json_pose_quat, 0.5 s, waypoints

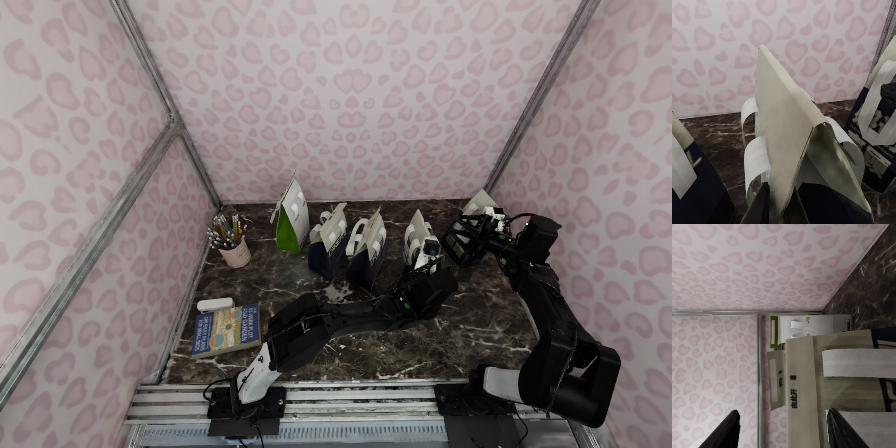R 366 -267 297, 63 78 -8, -3 -8 -100, 53. L 325 -177 228, 96 -19 -18, -20 -98 -2, 11. Camera -110 57 893, 64 0 -77, -1 -100 -1
{"right": {"position": [0.366, -0.267, 0.297], "rotation": [0.635, -0.697, 0.234, -0.235], "gripper": 0.053}, "left": {"position": [0.325, -0.177, 0.228], "rotation": [0.056, 0.764, -0.083, 0.638], "gripper": 0.011}}

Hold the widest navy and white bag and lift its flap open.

{"right": {"position": [0.366, -0.267, 0.296], "gripper": 0.054}, "left": {"position": [0.332, -0.176, 0.232], "rotation": [0.043, 0.750, -0.171, 0.637], "gripper": 0.001}}
